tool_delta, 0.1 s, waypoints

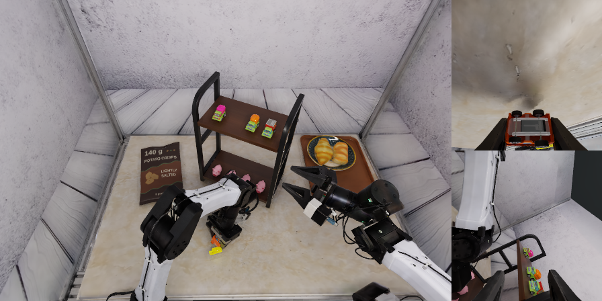R 161 516 376, -91 -17 38, 30 -90 31, 46. L -23 849 364, -22 95 -23, 66 -3 -75, 42. Camera 893, 0 74 67, 100 0 0

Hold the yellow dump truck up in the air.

R500500500500498500501 L499497499502500501489
